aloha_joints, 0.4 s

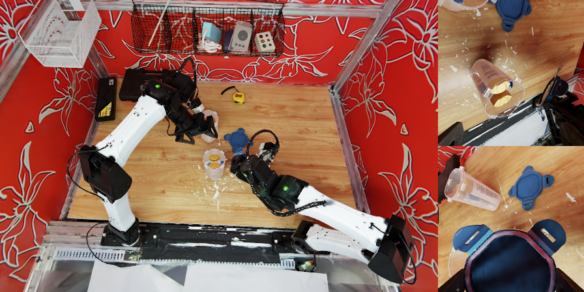R joints 56 62 43 -27 23 70, 227 -91 156, 69 30 -66, -18 -81 -56, 86. L joints -29 106 107 -80 31 -28, 296 52 216, -8 -53 -85, -3 -85 53, 92. Camera -112 -10 908, 48 1 -88, 4 -100 1
[-0.508, 1.856, 1.875, -1.401, 0.533, -0.484, 0.99, 0.979, 1.085, 0.742, -0.472, 0.404, 1.228, 0.92]

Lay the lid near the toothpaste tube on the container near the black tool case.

[-0.414, 1.945, 1.986, -1.486, 0.760, -0.732, 1.00, 0.881, 1.051, 0.671, -0.091, 0.258, 1.147, 0.80]
